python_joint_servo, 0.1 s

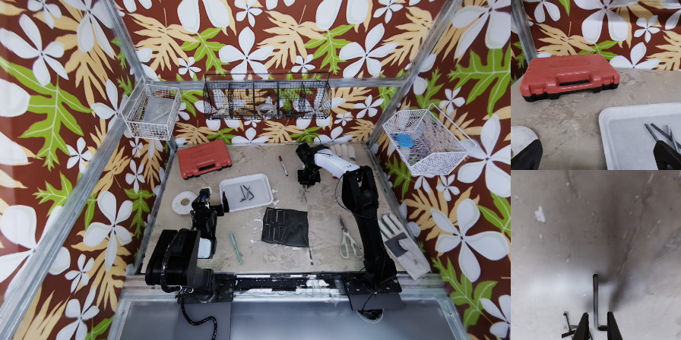R joints 19 139 117 -68 -1 26, 437 -147 19, -2 -1 -100, -12 -99 1, 13. L joints -5 85 8 67 -6 -3, 345 290 125, 98 1 -18, 2 -100 3, 94. Camera -118 114 892, 61 -1 -79, -5 -100 -2
right.servo_j([0.338, 2.426, 2.040, -1.190, -0.018, 0.451])
right.gripper.move(0.013)
left.servo_j([-0.079, 1.479, 0.140, 1.171, -0.108, -0.048])
left.gripper.move(0.094)

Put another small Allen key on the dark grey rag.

right.servo_j([0.344, 2.449, 2.045, -1.186, -0.017, 0.457])
